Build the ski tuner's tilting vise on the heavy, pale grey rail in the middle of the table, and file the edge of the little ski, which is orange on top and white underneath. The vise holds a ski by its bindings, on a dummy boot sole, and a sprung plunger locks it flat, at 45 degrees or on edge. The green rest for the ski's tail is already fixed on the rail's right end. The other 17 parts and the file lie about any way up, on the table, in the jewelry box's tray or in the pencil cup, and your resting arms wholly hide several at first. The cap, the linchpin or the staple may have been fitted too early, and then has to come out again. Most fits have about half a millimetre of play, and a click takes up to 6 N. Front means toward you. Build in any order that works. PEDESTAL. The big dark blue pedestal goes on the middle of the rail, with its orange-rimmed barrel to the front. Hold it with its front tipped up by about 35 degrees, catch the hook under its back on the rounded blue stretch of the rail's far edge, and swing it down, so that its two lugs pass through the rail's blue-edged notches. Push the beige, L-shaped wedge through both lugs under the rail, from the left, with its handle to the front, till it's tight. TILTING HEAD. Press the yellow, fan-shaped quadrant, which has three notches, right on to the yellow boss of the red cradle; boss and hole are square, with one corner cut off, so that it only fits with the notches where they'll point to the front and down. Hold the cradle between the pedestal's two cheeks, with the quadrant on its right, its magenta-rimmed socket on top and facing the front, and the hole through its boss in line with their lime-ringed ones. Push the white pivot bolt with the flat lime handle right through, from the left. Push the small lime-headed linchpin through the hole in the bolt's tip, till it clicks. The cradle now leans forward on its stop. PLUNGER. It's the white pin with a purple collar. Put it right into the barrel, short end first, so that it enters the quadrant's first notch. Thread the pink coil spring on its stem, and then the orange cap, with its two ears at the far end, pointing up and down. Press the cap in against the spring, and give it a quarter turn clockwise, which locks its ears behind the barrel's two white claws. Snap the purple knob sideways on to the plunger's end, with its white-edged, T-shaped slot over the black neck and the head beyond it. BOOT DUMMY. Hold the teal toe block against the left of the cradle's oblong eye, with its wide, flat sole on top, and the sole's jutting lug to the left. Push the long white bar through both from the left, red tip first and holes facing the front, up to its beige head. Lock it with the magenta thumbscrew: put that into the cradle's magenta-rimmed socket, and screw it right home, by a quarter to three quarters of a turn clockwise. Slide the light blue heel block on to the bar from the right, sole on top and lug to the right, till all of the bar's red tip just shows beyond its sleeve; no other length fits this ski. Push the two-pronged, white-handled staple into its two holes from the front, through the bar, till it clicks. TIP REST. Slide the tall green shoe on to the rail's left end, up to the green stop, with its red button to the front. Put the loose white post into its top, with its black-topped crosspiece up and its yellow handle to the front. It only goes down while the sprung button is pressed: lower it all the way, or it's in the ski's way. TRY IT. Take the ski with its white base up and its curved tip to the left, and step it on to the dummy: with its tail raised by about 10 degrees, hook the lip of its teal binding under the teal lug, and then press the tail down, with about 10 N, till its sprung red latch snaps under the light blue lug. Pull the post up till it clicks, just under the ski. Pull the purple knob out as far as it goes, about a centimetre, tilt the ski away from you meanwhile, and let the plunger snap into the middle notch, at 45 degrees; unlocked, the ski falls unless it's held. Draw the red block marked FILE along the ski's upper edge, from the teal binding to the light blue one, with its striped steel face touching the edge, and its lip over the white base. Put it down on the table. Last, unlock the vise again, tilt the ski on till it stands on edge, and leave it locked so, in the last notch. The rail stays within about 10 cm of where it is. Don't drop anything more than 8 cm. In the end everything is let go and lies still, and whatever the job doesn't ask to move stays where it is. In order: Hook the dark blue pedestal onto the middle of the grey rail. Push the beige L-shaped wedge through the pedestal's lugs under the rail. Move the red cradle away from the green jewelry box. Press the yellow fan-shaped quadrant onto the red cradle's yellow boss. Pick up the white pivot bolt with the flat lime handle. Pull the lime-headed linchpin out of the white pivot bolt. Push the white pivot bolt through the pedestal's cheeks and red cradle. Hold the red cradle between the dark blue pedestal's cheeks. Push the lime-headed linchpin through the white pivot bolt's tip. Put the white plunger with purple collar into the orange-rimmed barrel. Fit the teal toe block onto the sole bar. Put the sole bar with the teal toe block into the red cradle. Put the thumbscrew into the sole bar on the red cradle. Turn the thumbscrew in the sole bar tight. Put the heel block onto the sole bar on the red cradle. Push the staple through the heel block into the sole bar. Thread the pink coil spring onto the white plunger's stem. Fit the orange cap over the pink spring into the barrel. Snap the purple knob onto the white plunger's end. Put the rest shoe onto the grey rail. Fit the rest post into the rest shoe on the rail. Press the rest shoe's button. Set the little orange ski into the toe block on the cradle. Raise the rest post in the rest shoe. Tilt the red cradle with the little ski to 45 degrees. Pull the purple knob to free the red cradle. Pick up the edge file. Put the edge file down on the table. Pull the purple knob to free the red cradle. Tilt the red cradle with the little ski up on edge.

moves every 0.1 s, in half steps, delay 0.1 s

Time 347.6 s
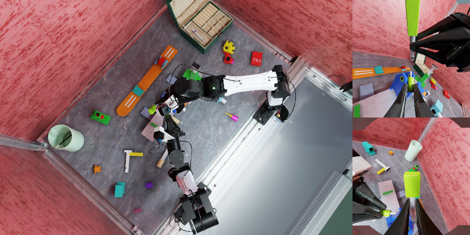C578 R478766320417554487457451576010 L489782313479494598585449514011

R502486501
R502488501 L502504501
R500494500 L500508500
L502508501
L502508501
